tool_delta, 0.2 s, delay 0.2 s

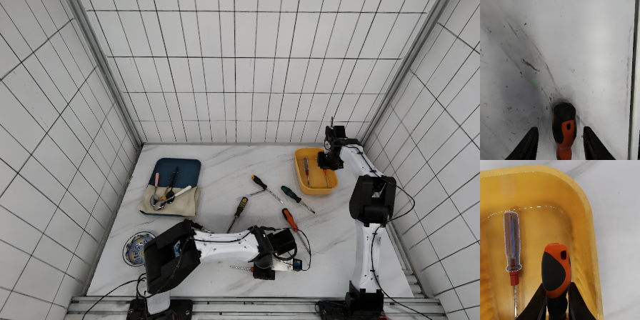R 383 824 670, 3 93 38, 99 1 -10, 21. L 94 860 241, 18 98 1, -13 3 -99, 47. Camera 891, 0 76 65, 100 0 0

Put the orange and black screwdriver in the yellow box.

R491498513500496499479 L493502512498496500499
